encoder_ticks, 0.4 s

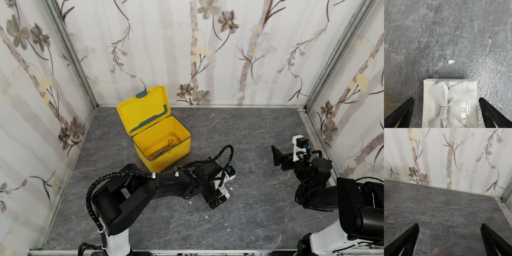R joints -10 88 18 64 -23 -4, 384 -304 146, 97 23 -12, 23 -97 3, 91. L joints -50 103 56 -10 8 11, 248 -34 38, 23 -49 -84, -91 -42 -1, 94. Camera -137 79 879, 64 -1 -77, -1 -100 1
1931,3055,2249,2776,1784,1997,91,1477,3220,2684,1931,2135,2168,94

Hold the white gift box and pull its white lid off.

1931,3055,2249,2776,1784,1997,90,1475,3228,2689,1925,2134,2171,95
